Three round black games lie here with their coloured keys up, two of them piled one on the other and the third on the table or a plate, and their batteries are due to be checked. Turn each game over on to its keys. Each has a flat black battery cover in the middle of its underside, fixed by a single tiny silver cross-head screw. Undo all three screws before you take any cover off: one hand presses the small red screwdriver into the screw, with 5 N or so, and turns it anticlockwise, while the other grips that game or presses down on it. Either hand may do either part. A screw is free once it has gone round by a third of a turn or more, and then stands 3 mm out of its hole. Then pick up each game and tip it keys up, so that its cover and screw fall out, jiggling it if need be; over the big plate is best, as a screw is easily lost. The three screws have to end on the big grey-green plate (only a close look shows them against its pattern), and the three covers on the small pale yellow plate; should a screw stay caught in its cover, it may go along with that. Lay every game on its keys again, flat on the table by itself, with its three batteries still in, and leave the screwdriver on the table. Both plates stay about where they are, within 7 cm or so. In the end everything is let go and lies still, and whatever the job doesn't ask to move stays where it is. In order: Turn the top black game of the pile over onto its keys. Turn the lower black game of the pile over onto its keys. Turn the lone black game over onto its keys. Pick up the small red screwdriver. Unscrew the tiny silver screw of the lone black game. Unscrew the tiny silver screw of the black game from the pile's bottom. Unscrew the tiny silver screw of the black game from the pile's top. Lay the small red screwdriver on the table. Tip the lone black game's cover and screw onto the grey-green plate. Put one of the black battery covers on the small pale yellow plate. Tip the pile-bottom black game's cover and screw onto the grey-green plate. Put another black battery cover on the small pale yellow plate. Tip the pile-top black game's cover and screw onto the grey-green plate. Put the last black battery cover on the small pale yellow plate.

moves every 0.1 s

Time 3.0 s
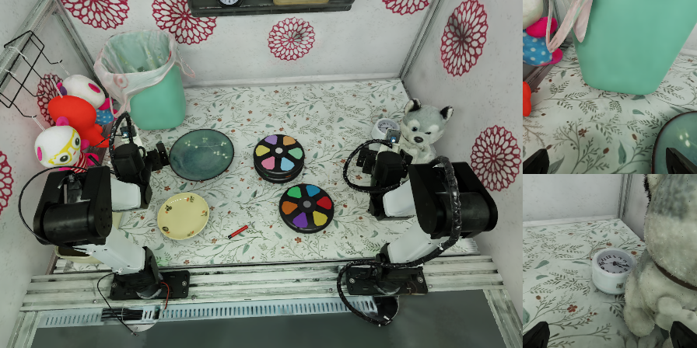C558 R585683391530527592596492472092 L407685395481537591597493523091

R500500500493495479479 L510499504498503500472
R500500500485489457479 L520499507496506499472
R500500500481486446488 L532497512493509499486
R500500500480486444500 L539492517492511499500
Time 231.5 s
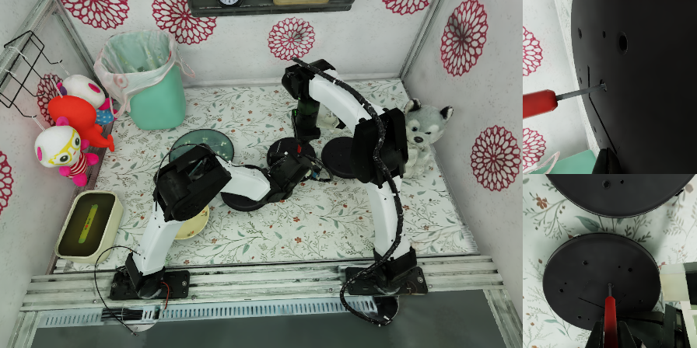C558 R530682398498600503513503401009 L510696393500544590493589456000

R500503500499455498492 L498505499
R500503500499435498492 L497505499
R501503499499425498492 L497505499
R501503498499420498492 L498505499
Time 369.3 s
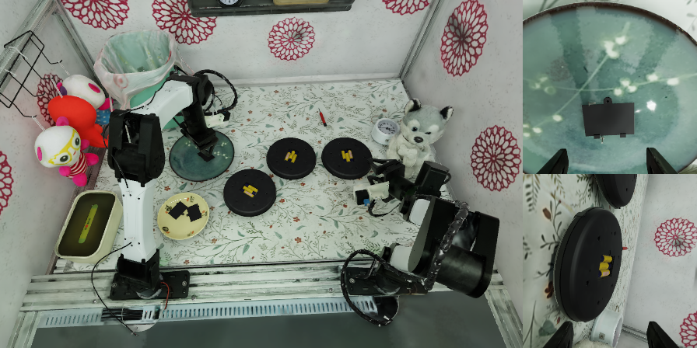C558 R574691371460543581479410537055 L448693402498600497569500428061

R500502499 L500500500500461500500
L500500500500445500500
L500500500500436500500
L500500500500432500500
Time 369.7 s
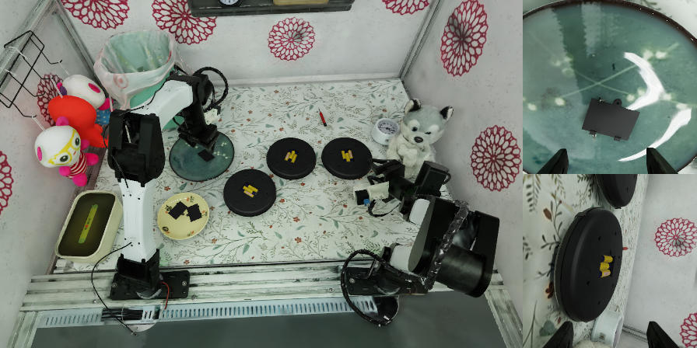C558 R574691371460543581479410537055 L449693401498600497594501466061

L500501500500430500500
L500501499500428500500
L500501500500428500500
L500501499500428500500
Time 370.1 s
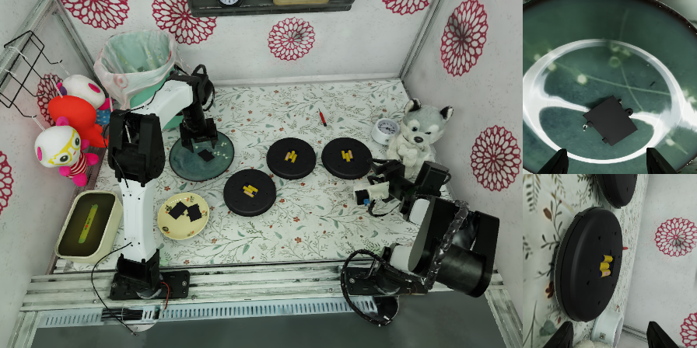C558 R574691371460543581479410537055 L449693400499600496595502531061

L500501499500428500500
L499504497500446499500
L499508495501465498500
L498514491502481497500
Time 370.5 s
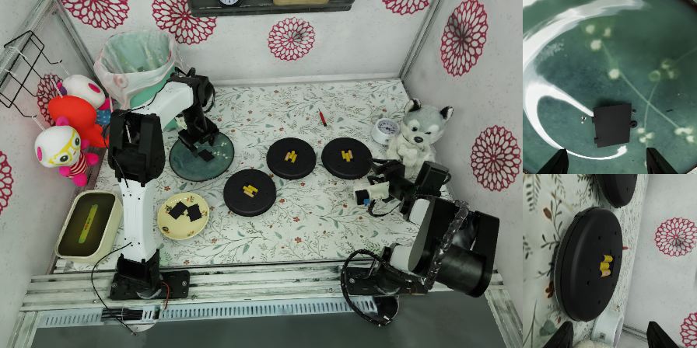C558 R574691371460543581479410537055 L450696399500600495571503571061

L497515489504489496500
L498503496507493496500
L501496503509495496500
L502495506510496496500
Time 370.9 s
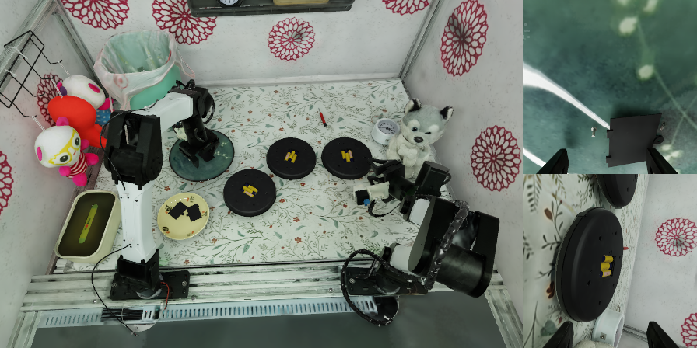C558 R574692371460543581479410537055 L450701395503600495567502574061

L500497503507497497500
L499499502505497498500
L499499503505497499500
L499501501504497499500
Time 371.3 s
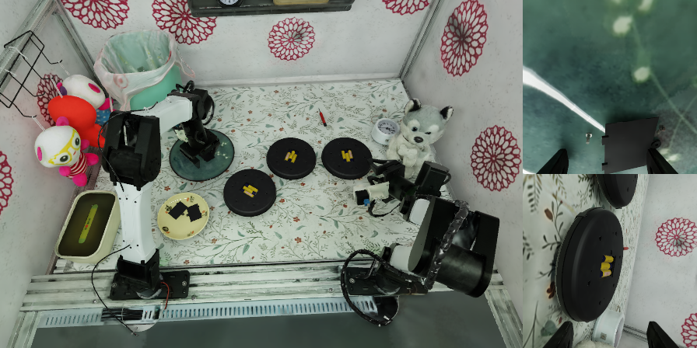C558 R574692371460543581479410537055 L450703396504600499567498574061

L498503500503497499500
L497506500502497500500
L498508500501497500500
L497507499501497500500
L497507499501497500500
L497507499501497500500
L497507499501497500500
L497507499501497500500
L497507499501497500500
L497507499501497500500
L497507499501497500500
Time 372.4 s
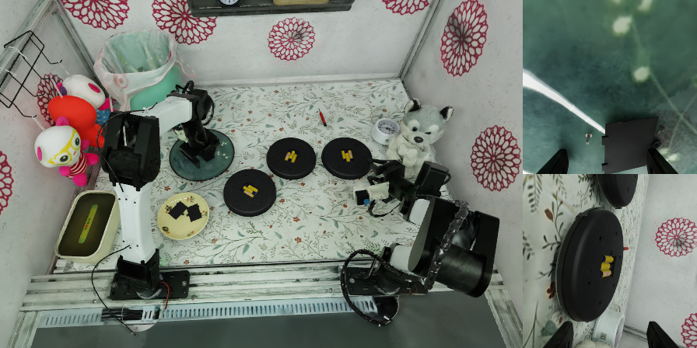C558 R574692371460543581479410537055 L450703396505600500567497574061

L497507499501497500479
L497507499501497500479
L497508498500497500489
L496508495499497501500
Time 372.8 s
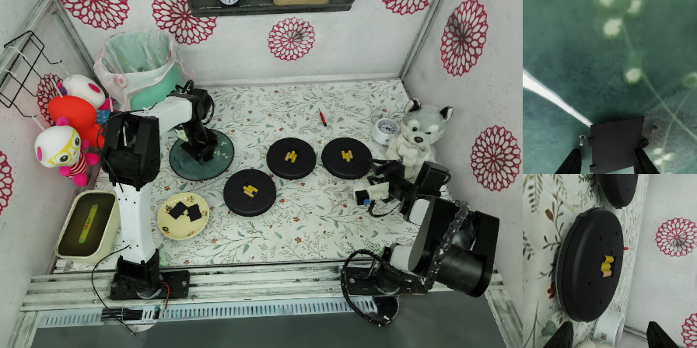C558 R574692371460543581479410538055 L450703397505600502567495574041

L496508495499497501500
L495508496499497501500
L496508495
L496507495
L496507495
L496507495
L496507495
L496507495
L496508495
L497507495
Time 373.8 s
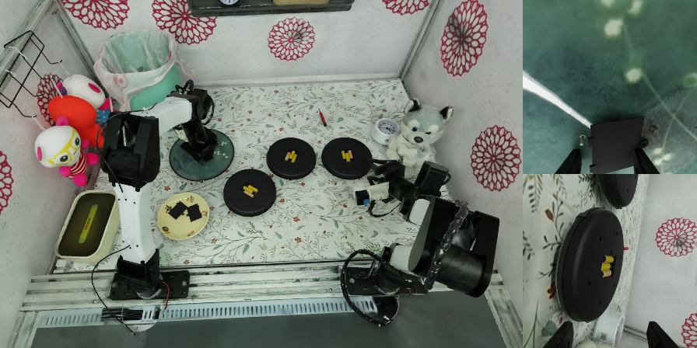C558 R574692371460543581479410538055 L450703397505600502566495575041

L496507495499498501521
L496507495499498501521
L495508493498498501511
L495509491497498501500
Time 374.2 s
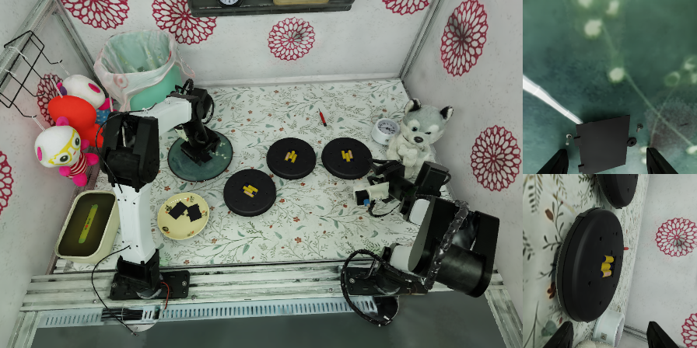C558 R574692371460543581479410538055 L451702398506600505566492575061

L495509491496498502500
L495509491496498502500
L495499491496498502500
L495490490496498502500
L494482490496499502500
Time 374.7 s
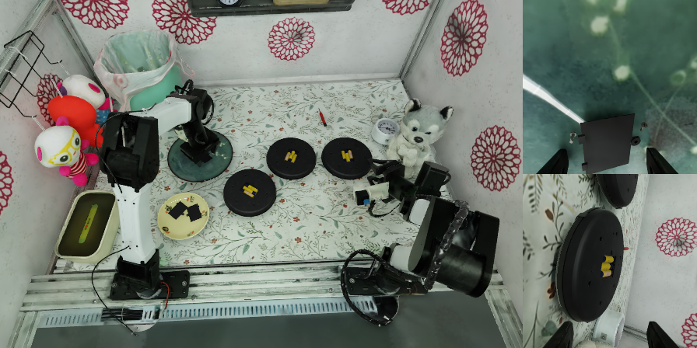C558 R574692371460543581479410538055 L450702396506600502566495575061

L495473493497499501500
L496473499
L497477502
L497483501
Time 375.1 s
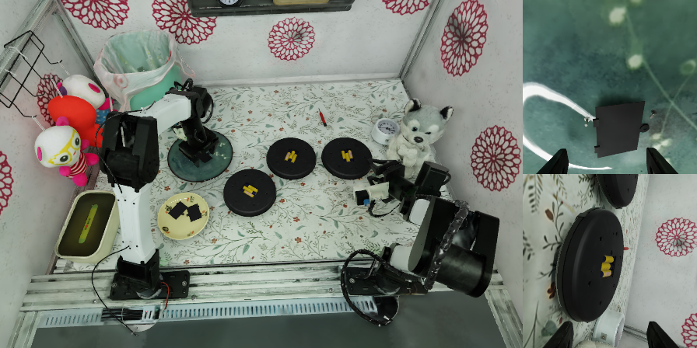C558 R574692371460543581479410538055 L450700395505600498566498575061

L497483502
L498483503503499500500
L498483504503499500500
L498484505504499499500
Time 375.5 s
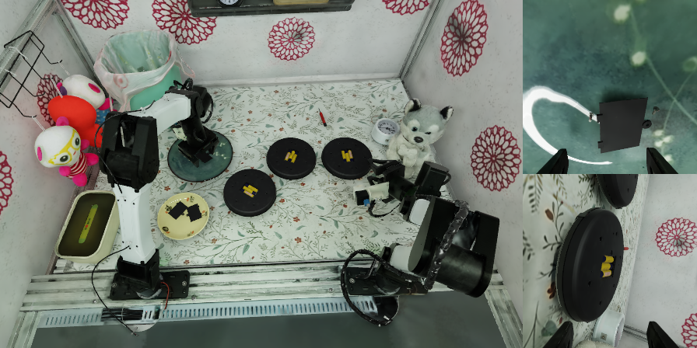C558 R574692371460543581479410538055 L450698394504600498566498575061

L498487504504499499500
L498492502
hold
L500503500
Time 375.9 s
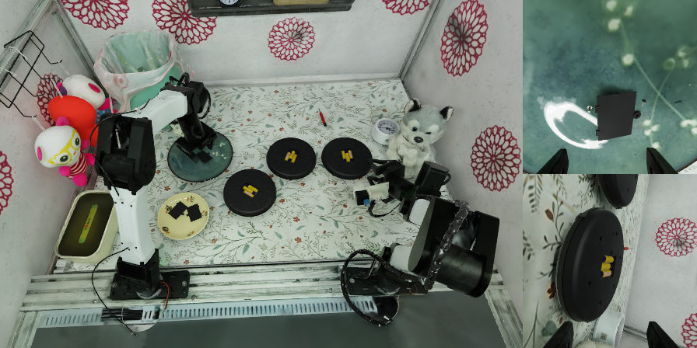C558 R574692371460543581479410538055 L449695395505600502565495576061

L500504500
L500504500
L500504500
L500503500
L500503500
L500503500
L500503500
L500503500
L500503500
L500503500
L500503500
L500503500
L500503500
L500503499
L500503499
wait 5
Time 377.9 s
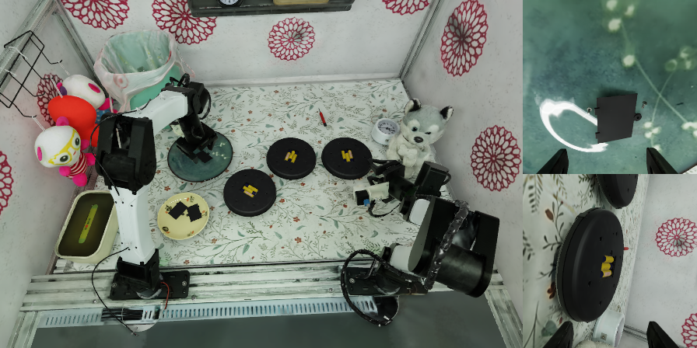C558 R574692371460543581479410538055 L449696395505600502565495576061

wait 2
L501502502497501503493
L503504505494502505493
L504506508492502508500
L503505508491502509500
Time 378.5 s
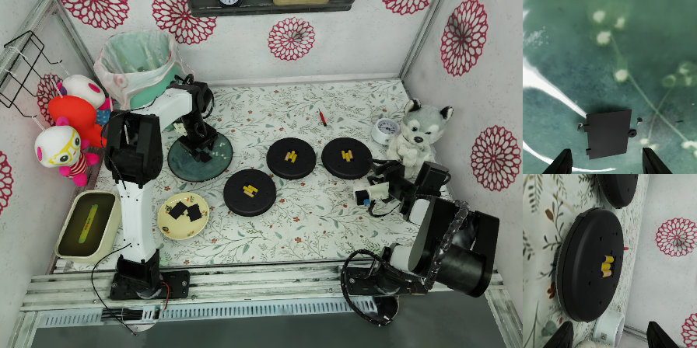C558 R574692371460543581479410538055 L450699399501600496565502576055

L503500501493502507500
L501500496494502506500
L499500493496502505500
L499501496497501504500
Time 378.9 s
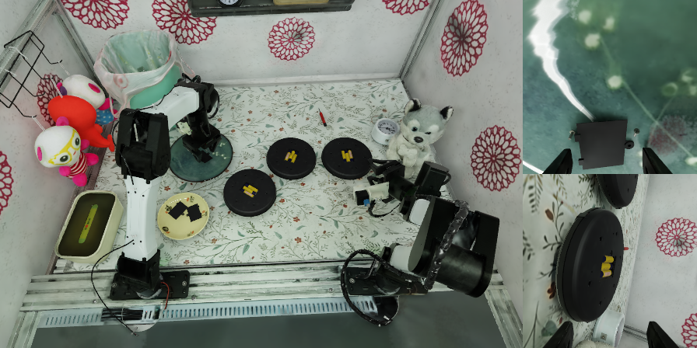C558 R574692371460543581479410538055 L450701399497600491566509575055

L500503498498501503500
L500504498
L501504499
L501505498
L501505498
L501505499
L501505498
L501505498
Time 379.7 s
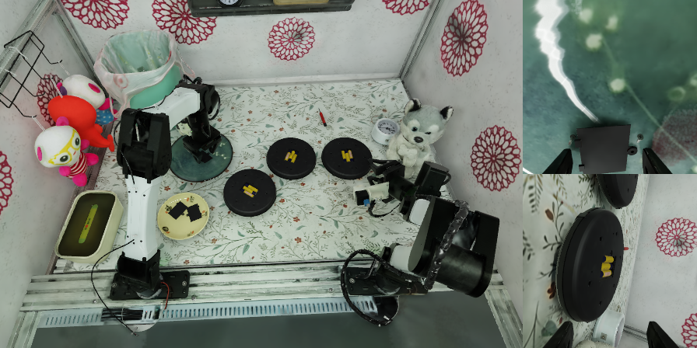C558 R574692371460543581479410538055 L450702399496599490566510574054

L501505498
L501505498
L501505498
L501505498
L501505499501501499500
L501505499503501497500
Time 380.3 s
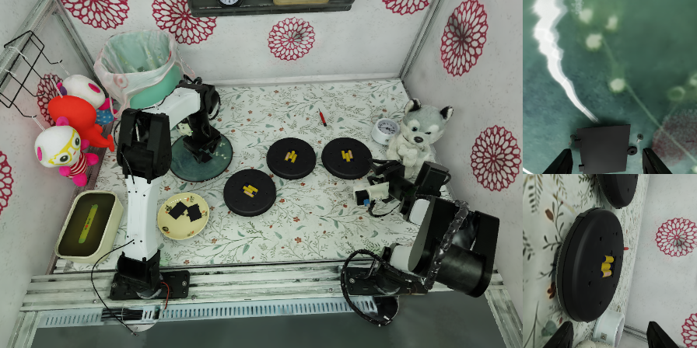C558 R574692371460543581479410538055 L450702399496600491566509575054

L501505499503501497500
L502504499
L503504498
L503504498
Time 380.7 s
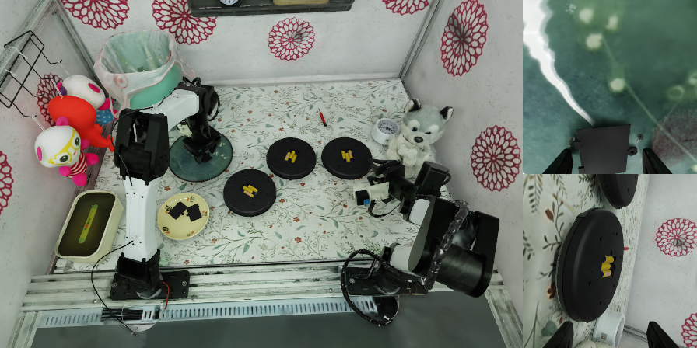C558 R574692371460543581479410538055 L450702399496600494566507575054

L503504498
L503504498
L503504498
L503504498
L503504498501501497500
L503504498503502495500
L504504498502502495500
L504503499501502496500
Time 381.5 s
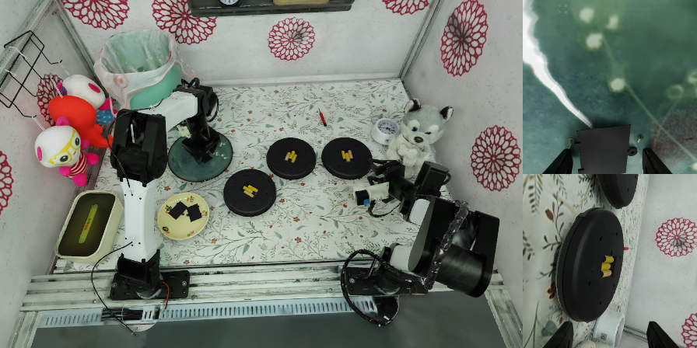C558 R574692371460543581479410538055 L450703399498600497566504575054

L504503498499502497500
L503503498499502497500
L503503497499502498500
L503503497499502498500
L502502497499502498500
L502502497499502498500
L502503497500502496500
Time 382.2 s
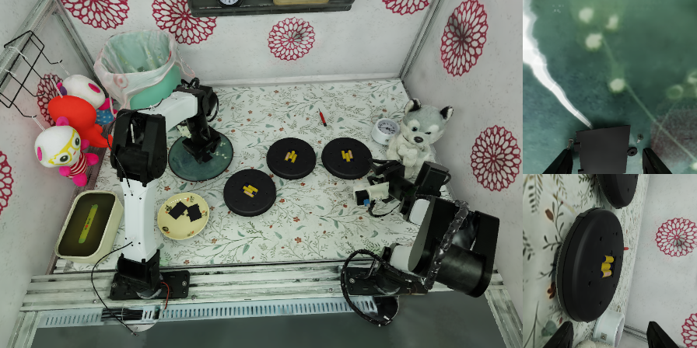C558 R574692371460543581479410538055 L450703399499600498566503575054

L503503497502502494500
L503503497502502495500
L503502498501502496500
L503502497499502497500
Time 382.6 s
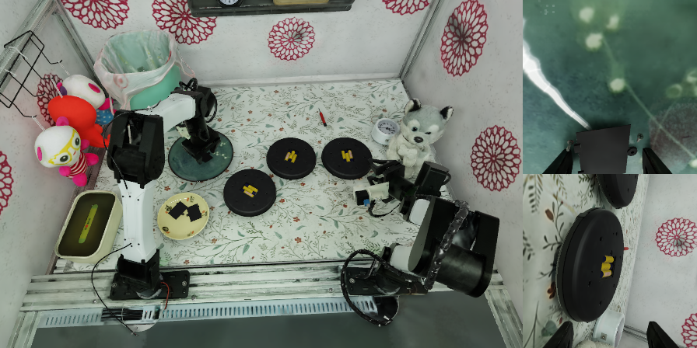C558 R574692371460543581479410538055 L450703399501600500566499575054

L503502497499502497500
L502502497499502497500
L503502497499502497500
L503502497499502497500
L502502497499502497500
L502502497499502497478
L503502497499502497478
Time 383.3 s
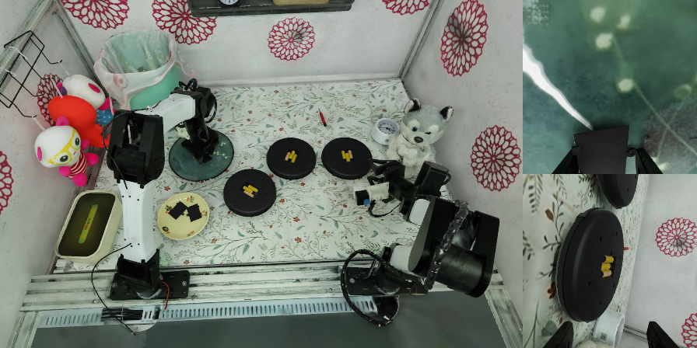C558 R574692371460543581479410538055 L450703398500600499566500575042

L503502498500502497488
L504502499500502497492
L504502499500502497492
L504502499500502497493
L504502499500502497490
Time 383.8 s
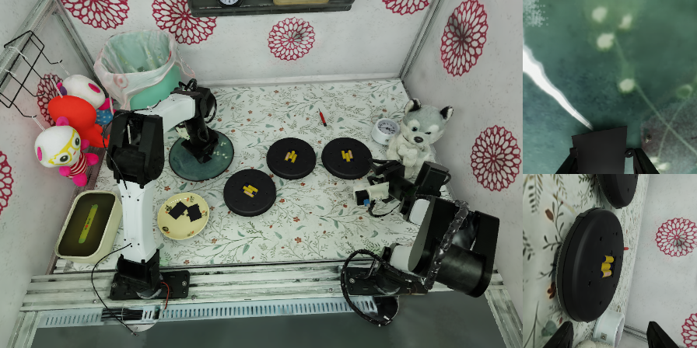C558 R574692371460543581479410538055 L450703398500600499566500575040

L504502499500502497490
L504502499500502497490
L504502499499502497490
L504502499500502497490
L504502499500502497490
L504502499500502497490
L504502499499502497490
L504498499499502497490
L504494499500502497490
L504490500500502497490
L504486500500502497490
L504482500500502497490
L504478501500502497490
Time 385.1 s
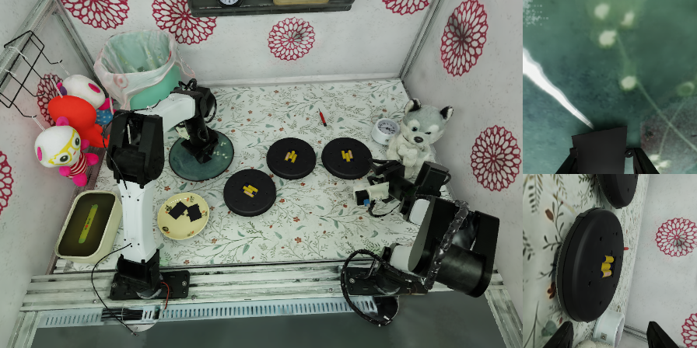C558 R574692371460543581479410538055 L450702398501600499566501575040

L504469502501502497490
L503463501501502497490
L502460494501500497490
L500458486500498497490
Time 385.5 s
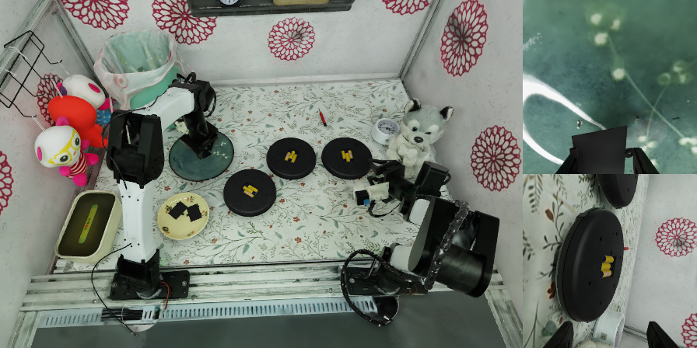C558 R574692371460543581479410538055 L450697398501600498566501575040

L497460472500494497490
L495460463501490497490
L494466457501488498490
L494472456501487498490
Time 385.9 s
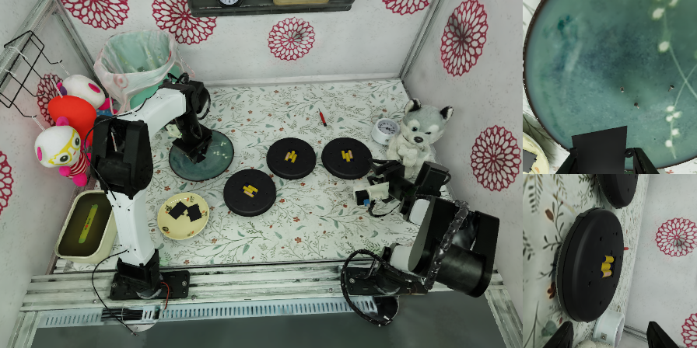C558 R574692371460543581479410538055 L448689388501600497559502581040

L494478457501486498490
L494480456501485498490
L497481469503488498490
L498483470504488498490
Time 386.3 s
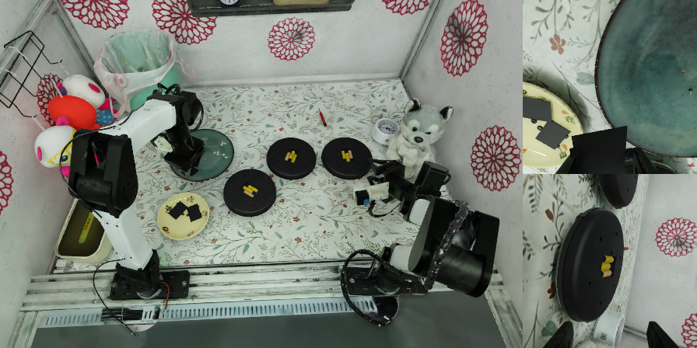C558 R574692371460543581479410538055 L444687374500600495548504588040

L497487467503488498490
L495489459502487498490
L497488469503489498490
L498491470504489498490
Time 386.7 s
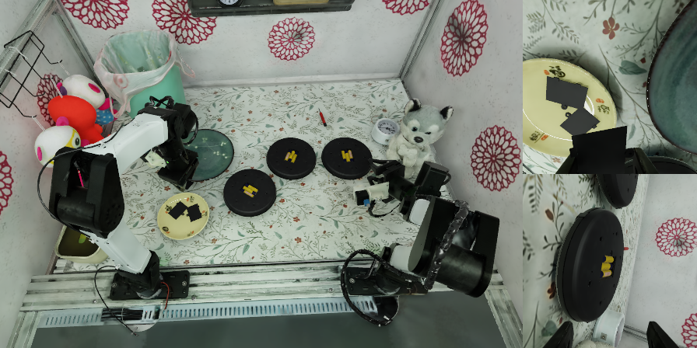C558 R574692371460543581479410538055 L442686362500600495537504593040

L497495467503488498490
L495499459502487499490
L498496472503490498490
L498499474504490498490
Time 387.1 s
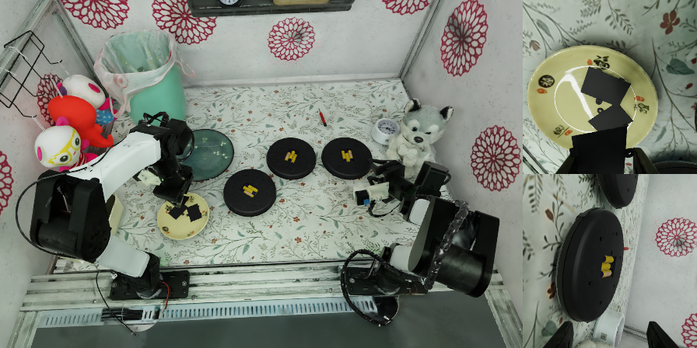C558 R574692371460543581479410538055 L440687351500600495527504596040

L497505472503489499490
L496509465502489499490
L496510470502490499490
L497511477503491499490
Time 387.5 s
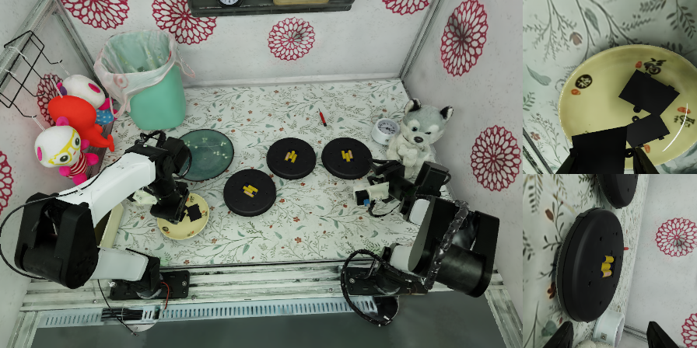C558 R574692371460543581479410538055 L438692340500600494517506598040

L499508486503493499490
L501509494503496498490
L502508501504498498490
L502509502504499498490
